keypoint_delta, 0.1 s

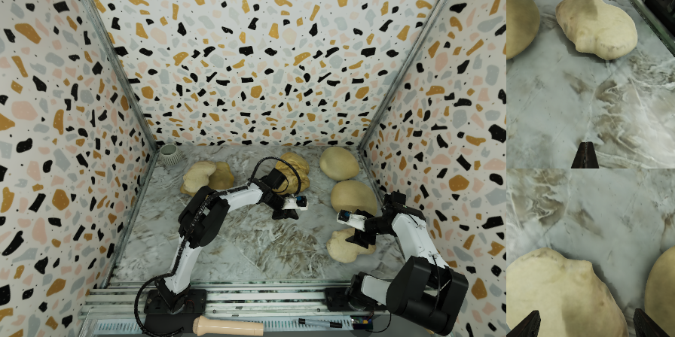R 379 777 346, -35 90 27, 35 -14 93, 76. L 182 786 404, 76 61 -24, -30 -1 -95, 0. Camera 878, 1 77 64, 100 -2 0

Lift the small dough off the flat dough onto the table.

R446494552483489505459481501 L426479521503510534497510535
